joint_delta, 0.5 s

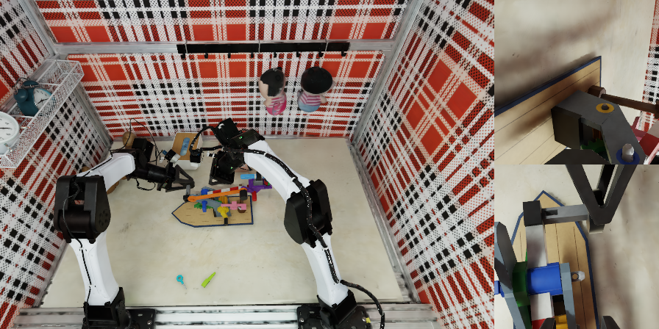R joints 35 127 123 -62 -25 -47, 391 48 179, 8 56 -83, 100 -7 5, 28. L joints -2 119 89 -49 55 -8, 419 149 117, 6 -82 -57, -3 -57 82, 40. Camera -133 -64 879, 64 0 -77, -1 -100 -1

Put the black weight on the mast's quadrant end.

R500500500500500500501 L500486471507504485460
